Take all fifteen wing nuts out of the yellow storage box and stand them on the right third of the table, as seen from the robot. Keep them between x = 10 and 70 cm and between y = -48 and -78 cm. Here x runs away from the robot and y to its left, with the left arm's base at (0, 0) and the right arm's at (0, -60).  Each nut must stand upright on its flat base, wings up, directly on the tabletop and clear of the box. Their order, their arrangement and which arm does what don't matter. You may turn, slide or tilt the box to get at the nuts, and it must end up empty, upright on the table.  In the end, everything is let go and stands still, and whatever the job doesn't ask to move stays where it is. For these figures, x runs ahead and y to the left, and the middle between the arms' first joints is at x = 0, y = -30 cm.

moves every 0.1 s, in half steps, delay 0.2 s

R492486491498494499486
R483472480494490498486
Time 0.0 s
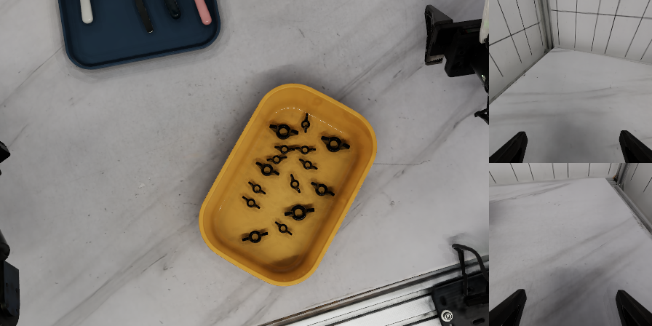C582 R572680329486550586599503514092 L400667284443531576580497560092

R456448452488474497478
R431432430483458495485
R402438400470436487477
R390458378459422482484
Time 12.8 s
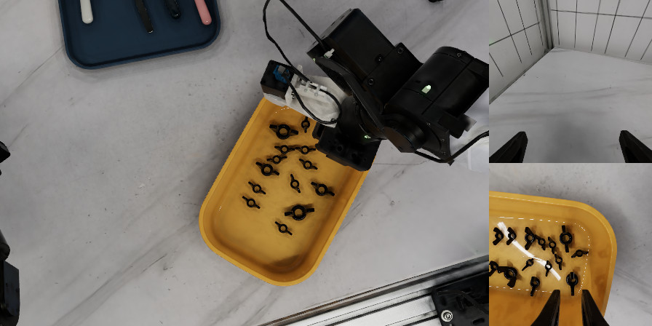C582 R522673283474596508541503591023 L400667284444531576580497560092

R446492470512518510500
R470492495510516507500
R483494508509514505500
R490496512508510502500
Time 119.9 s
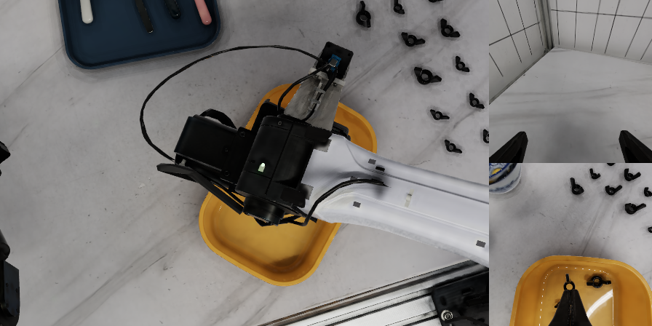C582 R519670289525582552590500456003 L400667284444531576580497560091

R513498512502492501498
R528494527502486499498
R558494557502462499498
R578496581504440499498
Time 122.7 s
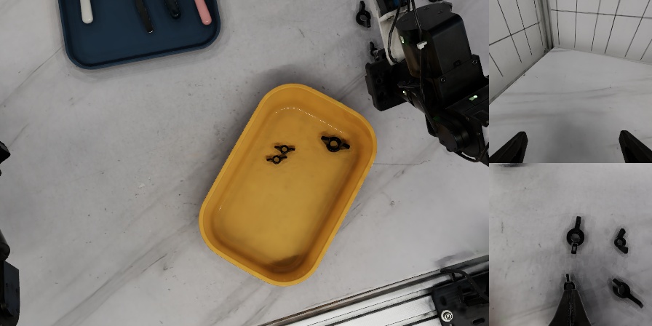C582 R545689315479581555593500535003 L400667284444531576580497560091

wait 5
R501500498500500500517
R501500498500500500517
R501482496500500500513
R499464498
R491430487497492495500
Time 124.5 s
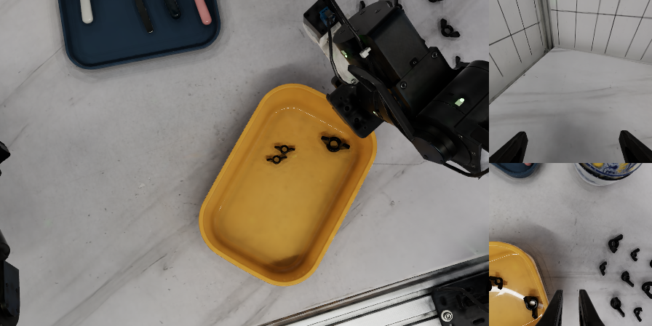C582 R529669299482589542571482568018 L400667284444531576580497560091

R496510451505482462500
R506496481506494479500
R507488498508500488500
R507484504506504493500
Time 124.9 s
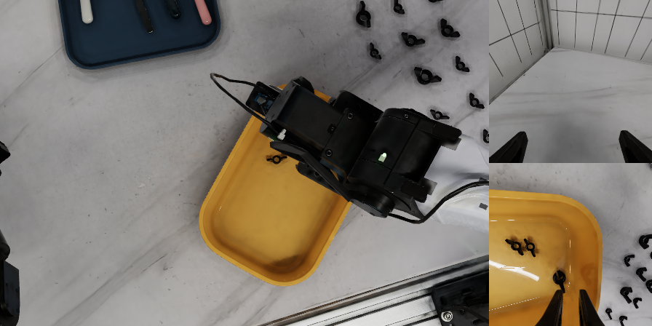C582 R525674285497593537550469581018 L400667284444531576580497560091

R503484503506504495500
R501484502505504497500
R501486502
R501490502
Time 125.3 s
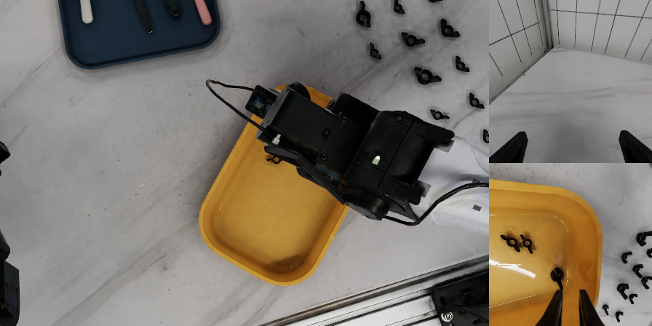C582 R525673285500592539549466581018 L400667284444531576580497560091

R502494501
hold
hold
hold
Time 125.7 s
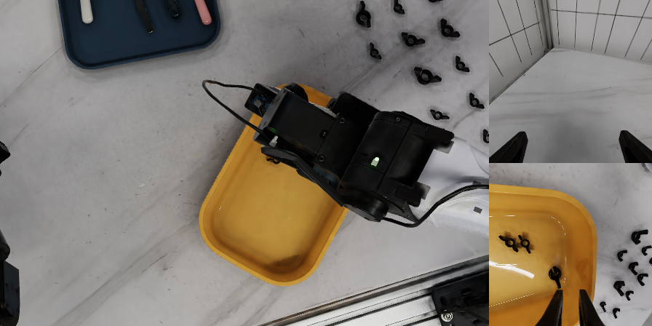C582 R526672286501592540549464579018 L400667284444531576580497560091

hold
R496520499499498502510
R494542498500498500510
R494568498500498500506
R497588497
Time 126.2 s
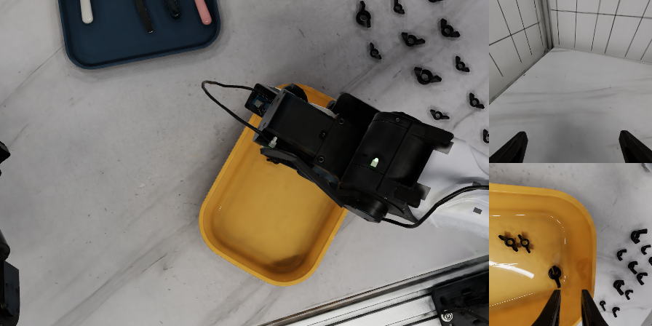C582 R525672286501591541550464579025 L400667284444531576580497560091

R496576499
R493554504502498507500
R488530505503498509500
R490520505502500507500
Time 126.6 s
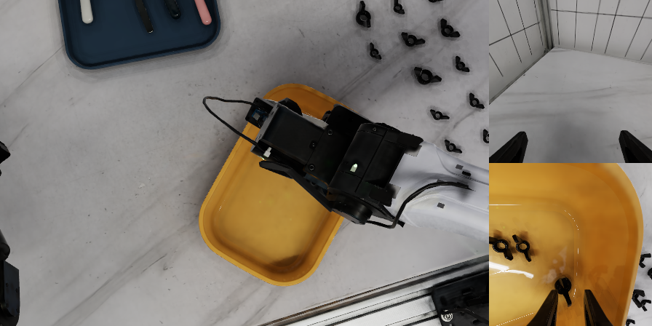C582 R526684285504592539548464580028 L400667284444531576580497560091

R495516503
R500514500
R502512499
R502510499
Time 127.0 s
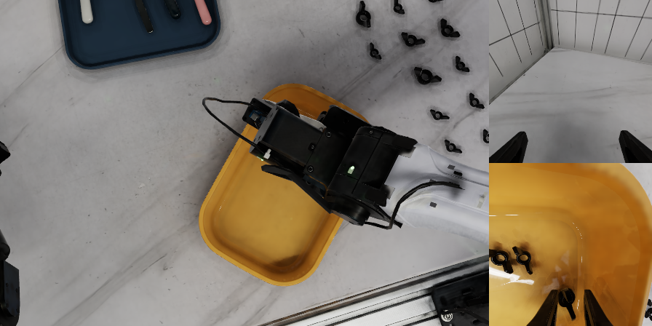C582 R525686285501591540549464580028 L400667284444531576580497560091

R502510499
R503510497
R505508497
R502506499
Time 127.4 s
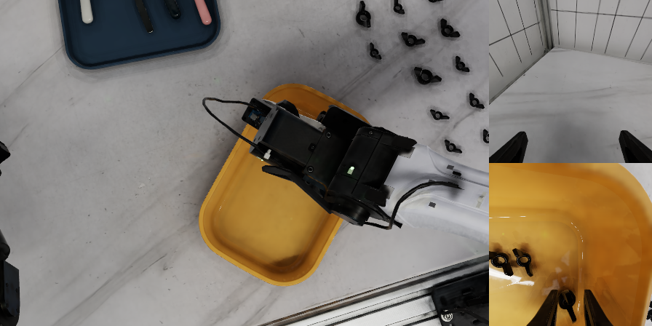C582 R525686285501591541549464579028 L400667284444531576580497560091

hold
hold
R499500498500498500472
R501500498500498500472
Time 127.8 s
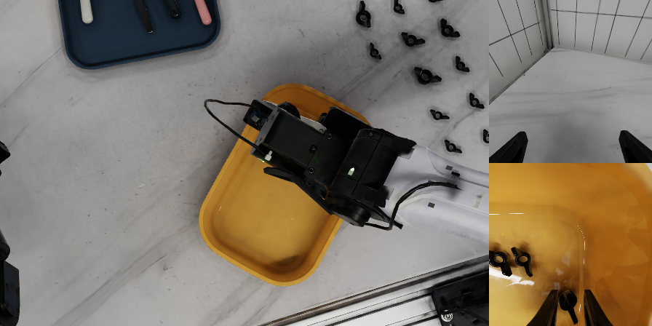C582 R525687285501591541549464580028 L400667284444531576580497560091

R501498498500498500489
R502498499498500499495
R503482497498498499495
R503464497498498499495
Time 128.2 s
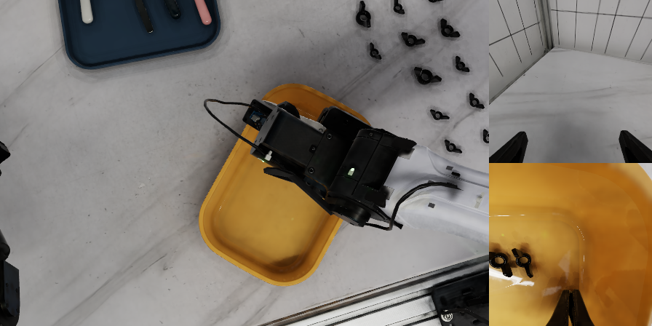C582 R525687285501591541549464579006 L400667284444531576580497560091

R501428496
R499390498
R495380503
R502392499
R514436494
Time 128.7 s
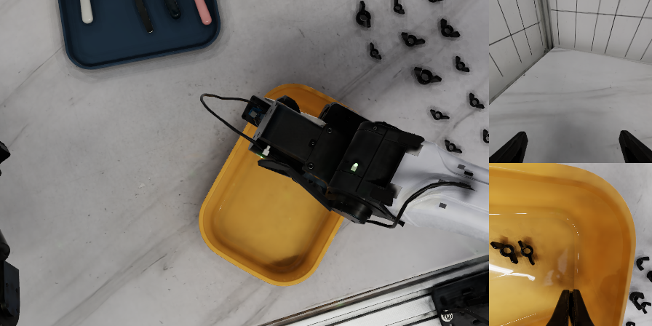C582 R524679285501592540549465580006 L400667284444531576580497560091

R517466492498498493495
R512478495
R505478497
R500476500
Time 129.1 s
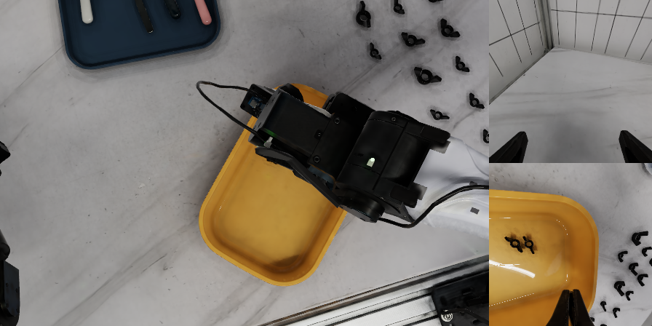C582 R525671285501592539549465580006 L400667284444531576580497560091

R497476503
R497476503
R497480503
R499490502
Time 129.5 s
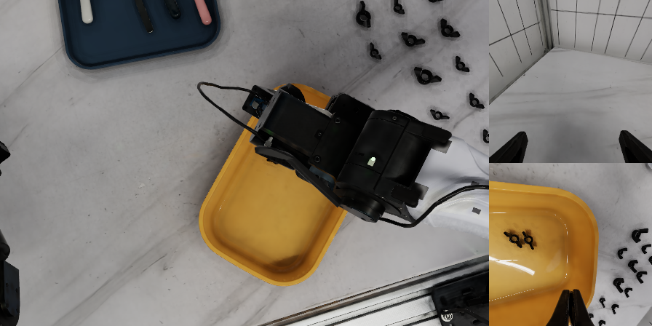C582 R525670285502592539548465580006 L400667284444531576580497560091

hold
hold
hold
R513498512500494500495
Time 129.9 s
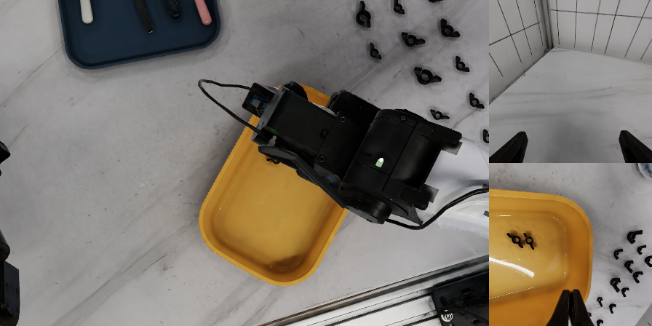C582 R525668285501592540548465580006 L400667284444531576580497560091

R525494522500486500495
R548494543498462501495
R565500555495440503495
R572526561491414502495
R563546562491394502495
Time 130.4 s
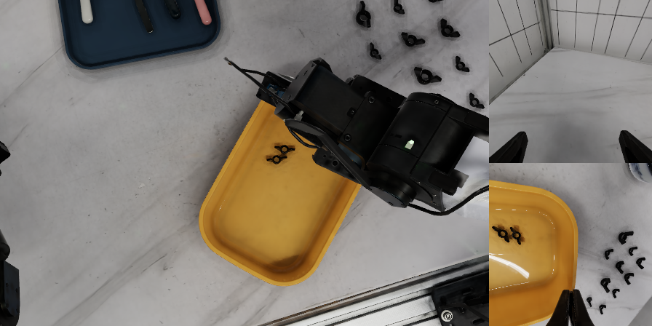C582 R531666290498592539543465584006 L400667284444531576580497560091

R536578548491388502495
R515596536491390503495
R491598518494416505495
R479588506498442508495
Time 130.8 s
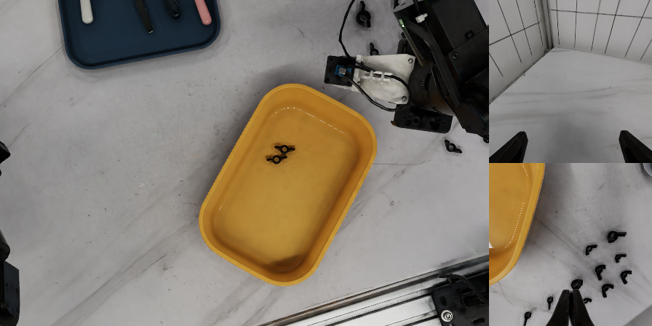C582 R546672301486594531510471595006 L400667284444531576580497560091

R477560501502466509495
R479542502502480509495
R483534501500488508495
R488532497498494508495
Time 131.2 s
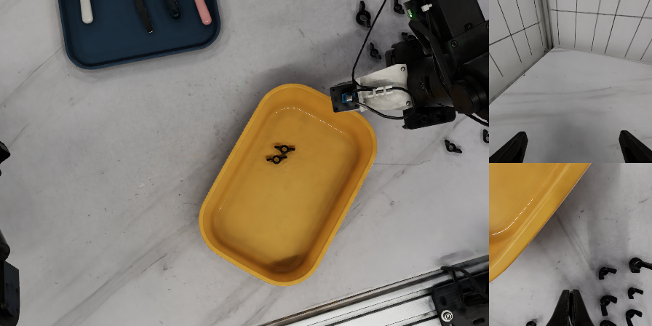C582 R546683302479595524484473595006 L400667284444531576580497560091

R492528491494496505495
R495526490494498505495
R497524491493498504495
R497524489493498504495
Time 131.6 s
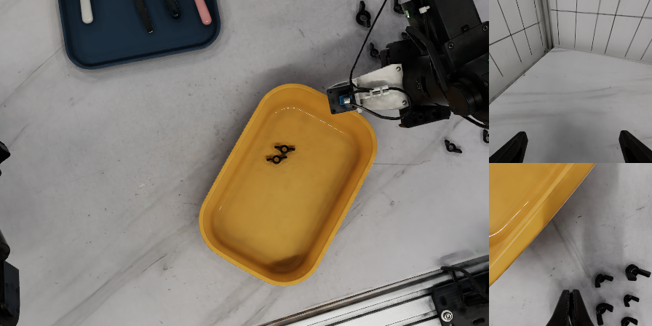C582 R545685303477594525481470594006 L400667284444531576580497560091

R497524489493498504495
R497520489493498502495
R498510493
R496502499
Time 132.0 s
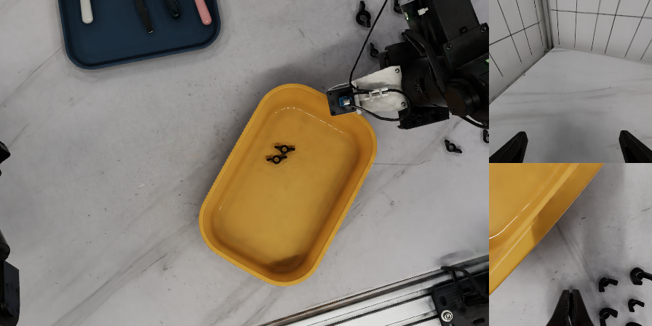C582 R545687303476594523481472594006 L400667284444531576580497560091

R498500499
hold
hold
hold
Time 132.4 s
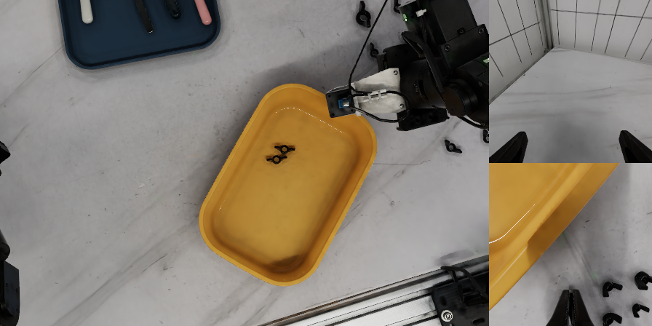C582 R544687302474594522481472594006 L400667284444531576580497560091

R502500499500500500522
R502500499500500500522
R501480498500500500517
R499462498
R481426486
R464388481502498501500
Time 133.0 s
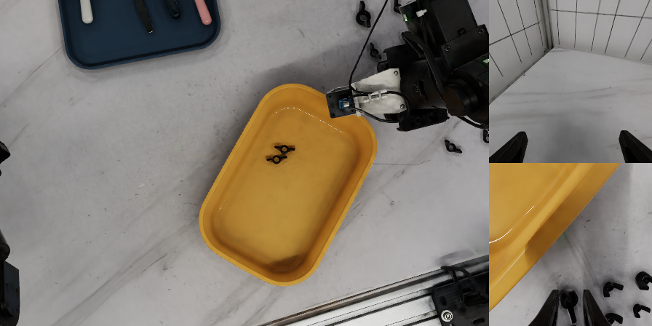C582 R545688302475594522480473594026 L400667284444531576580497560091

R427380458501494502500
R403394432496494499500
R389440409491496495500
R387472404490500493500
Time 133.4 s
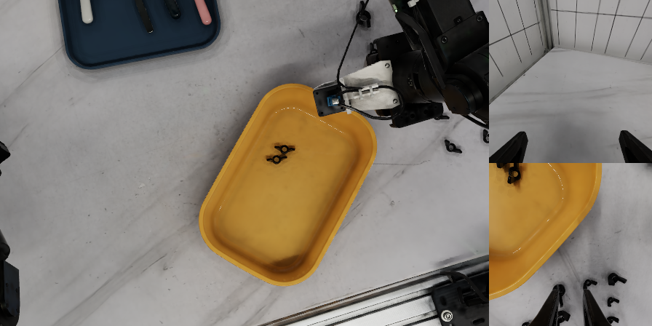C582 R535673300471593522476470592026 L400667284444531576580497560091

R397502418492504491500
R405520432494508492500
R429520458497512495500
R444512477502514501500
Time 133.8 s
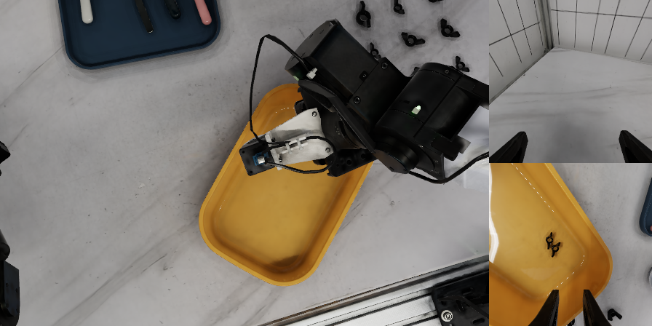C582 R515670284471595515466475591026 L400667284444531576580497560091

R463496497505514504500
R476488510507512504500
R482484511507508504500
R486484513507506504500
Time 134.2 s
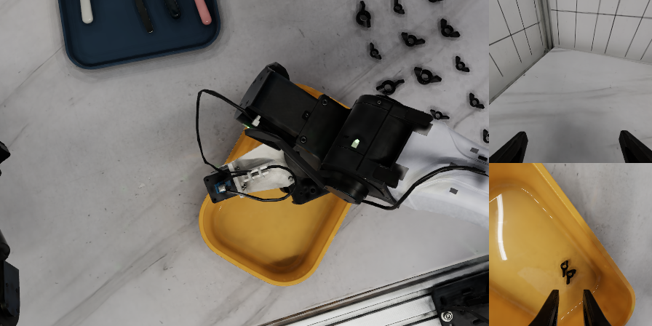C582 R509674277475596513467479592026 L400667284444531576580497560091

R486484511505506504500
R487486509505504504500
R489488507505504504500
R495494503
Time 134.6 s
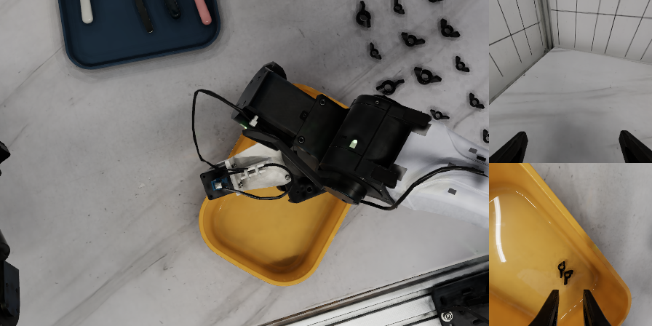C582 R508673278474595515469478592026 L400667284444531576580497560091

hold
hold
hold
hold
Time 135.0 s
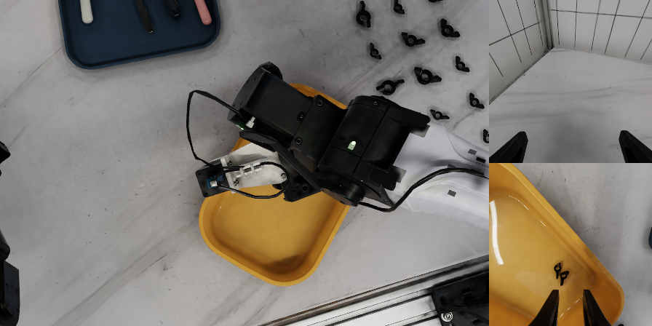C582 R507672279474595517471476593026 L400667284444531576580497560091

R497512497
R495528494
R497554495498502499500
R502582492
R506586495
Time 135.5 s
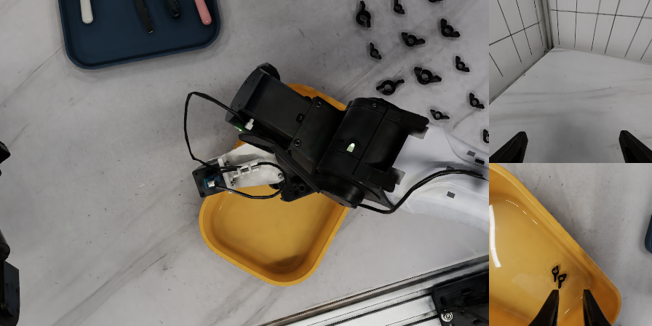C582 R505673279472594518471474592026 L400667284444531576580497560091

R503572497
R498546499
R498534499
R502526499
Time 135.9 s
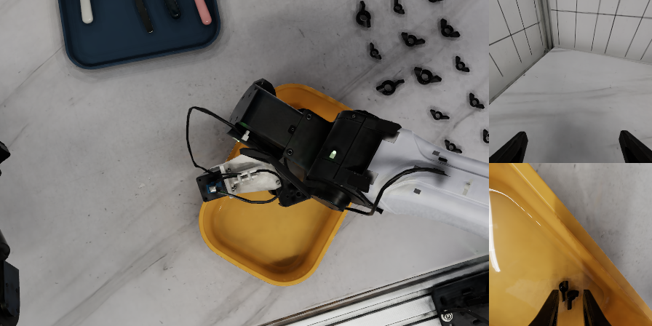C582 R506684278474595516472477593026 L400667284444531576580497560091

R507526496
R510522495
R512520495
R512518493
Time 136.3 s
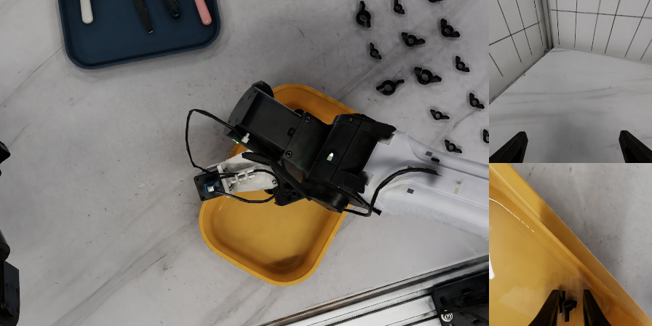C582 R505686279472594517472475593026 L400667284444531576580497560091

R514520494
R515520492
R512516493
R507510496
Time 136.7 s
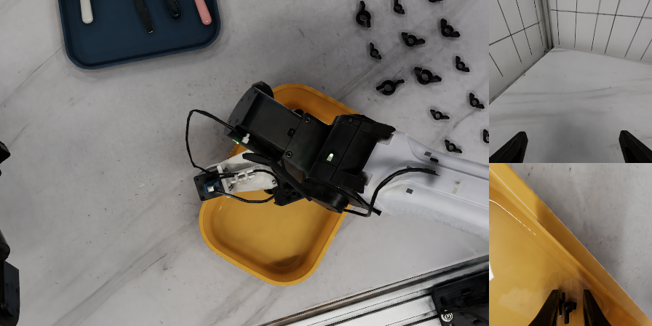C582 R505687279472594517472475593026 L400667284444531576580497560091

hold
hold
hold
R500500500500500500474
R500498500500500500474
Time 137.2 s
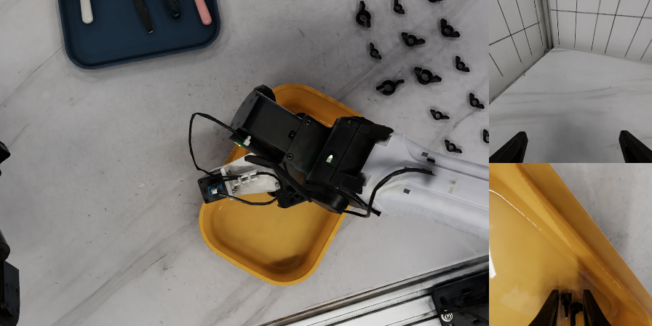C582 R506688278474595517472476593026 L400667284444531576580497560091

R500498500500500500490
R502498501
R502480501
R502462499
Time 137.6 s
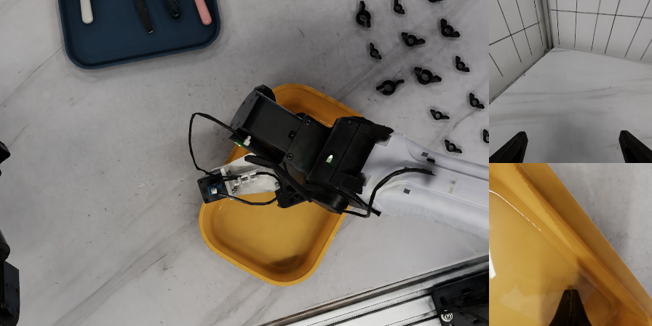C582 R506688278473595517472476593003 L400667284444531576580497560091

R502426499
R500388500
R497378503503500505498
R500390500
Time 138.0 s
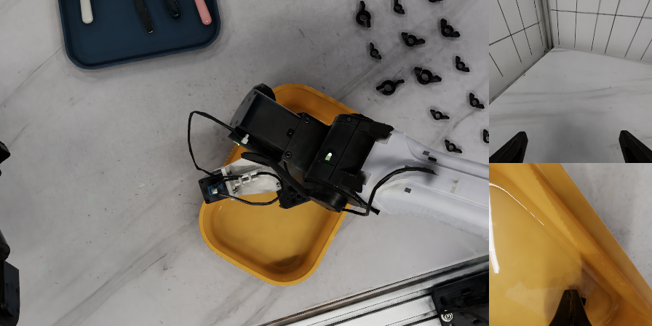C582 R507685278476596515471478593003 L400667284444531576580497560091

R510434495
R515466492
R512478493
R505476497
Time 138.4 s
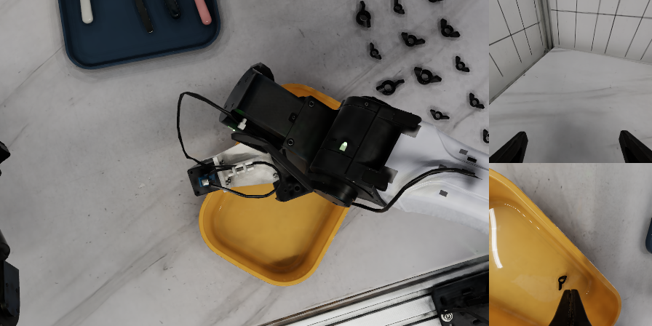C582 R505672279474595517472476593003 L400667284444531576580497560091

R500474500
R498474501503500505498
R495474503505500506498
R495478503505500506498
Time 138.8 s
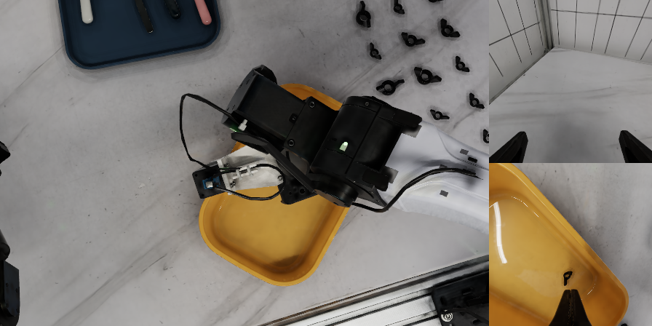C582 R507672278476596515471478593003 L400667284444531576580497560091

R498488501
hold
hold
hold
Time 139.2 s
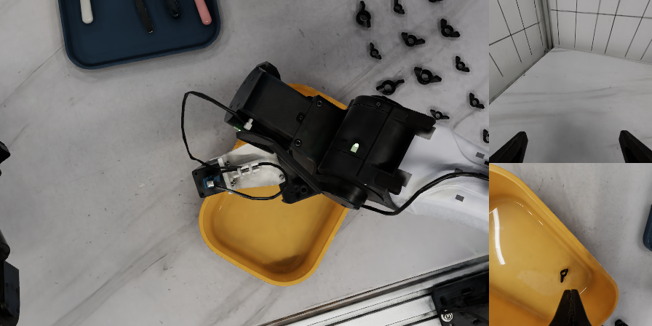C582 R506669278473595517472476593003 L400667284444531576580497560091

hold
R515496505
R531488509498502499498
R570478518496506499498
R605474525496508499498
R642488529493512496498
R659504526490512493498
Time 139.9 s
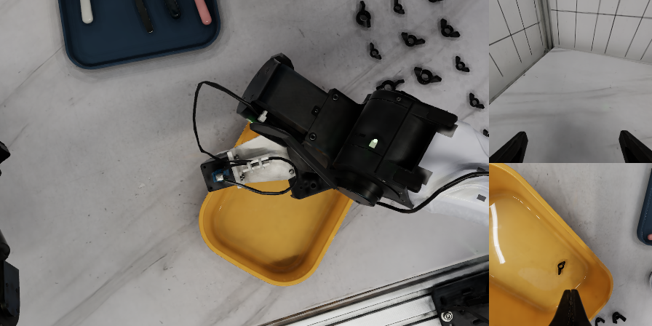C582 R511665281473594519475474593003 L400667284444531576580497560091

R656542523486510492498
R649572519485508494498
R612604508485502495498
R575616508490498499498
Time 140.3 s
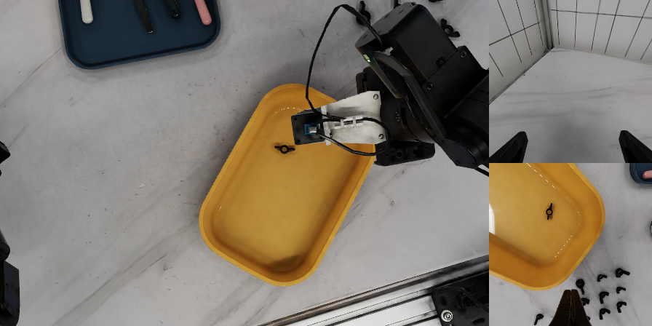C582 R536664288477595521489476596003 L400667284444531576580497560091

R531600509497492503498
R507586512502490507498
R494564513502492507498
R493548510502494507498
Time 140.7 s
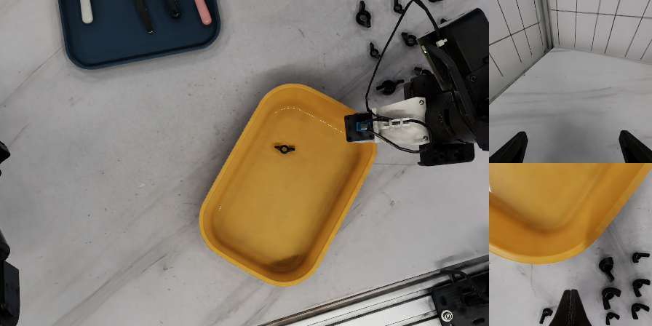C582 R550680288482597515492483598003 L400667284444531576580497560091

R491534508500494506498
R495528503498496506498
R499526498497496503498
R502524492495498503498
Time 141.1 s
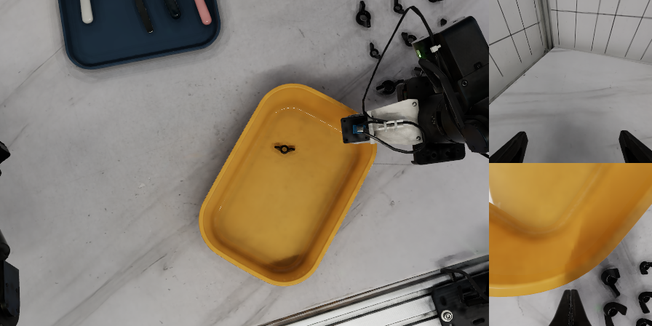C582 R550686290479596518490480597003 L400667284444531576580497560091

R503522490493498502498
R503520488493498502498
R503520488493498502498
R503520488493498502498
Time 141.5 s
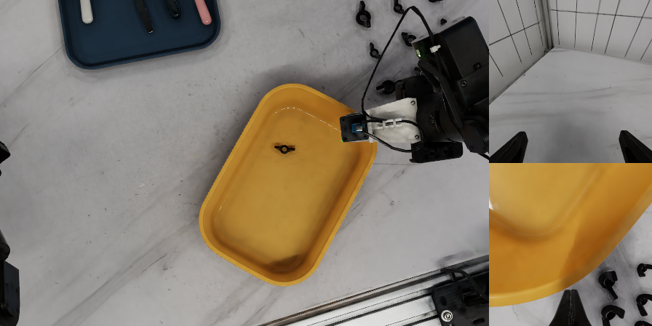C582 R549686291478596519490479597003 L400667284444531576580497560091

R503518490494498500498
R500510494
hold
hold
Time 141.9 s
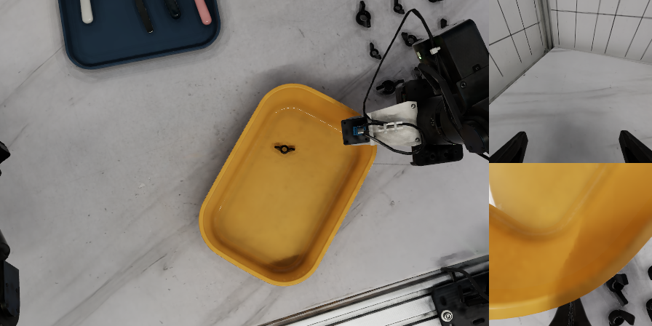C582 R550688290478596516490481598003 L400667284444531576580497560091

hold
R502500501500500500522
R502498501500500500522
R500480500500500500516
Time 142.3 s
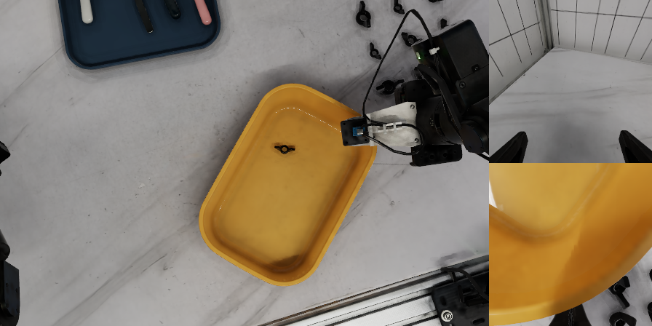C582 R550689290478596516489481598005 L400667284444531576580497560091

R499464498
R488426497498502499500
R478390498498506501500
R445374488491516502500
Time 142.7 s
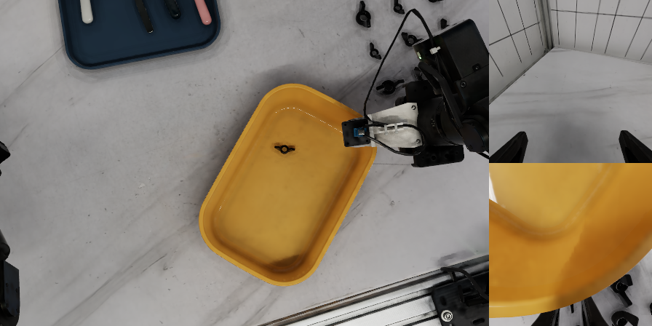C582 R550687289478597514489483598023 L400667284444531576580497560091

R420380468482526499500
R394428450472536496500
R384472447467546492500
R395520452467548490500
